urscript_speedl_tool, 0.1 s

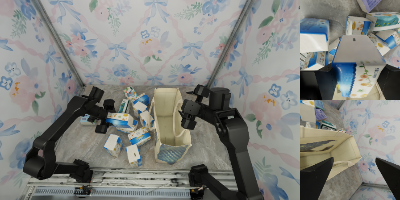R 163 472 373, -42 49 77, 33 -70 63, 86. L -198 655 388, 46 87 16, 13 -25 96, 51. Camera 867, 1 77 63, 100 -1 0

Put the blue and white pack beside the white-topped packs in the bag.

speedl(in_tool([0.041, -0.022, -0.025, 0.06, 0.17, -0.49]), a=5) # right
rq_move(0) # right
speedl(in_tool([-0.063, 0.012, -0.016, -0.18, -0.16, 0.06]), a=5) # left
rq_move(225) # left
